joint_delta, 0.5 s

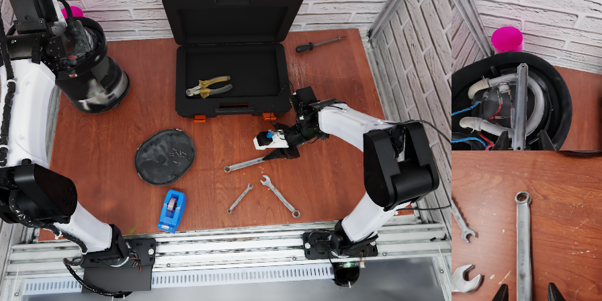R joints 14 104 58 -42 -44 -89, 267 -117 57, -16 68 -72, 97 23 0, 32. L joints 6 102 104 -42 -7 -6, 500 375 299, 74 20 -65, 26 -97 0, 25. Camera -21 19 856, 35 -2 -94, -4 -100 1

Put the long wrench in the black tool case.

R507500499490483496499 L500500500500500500499
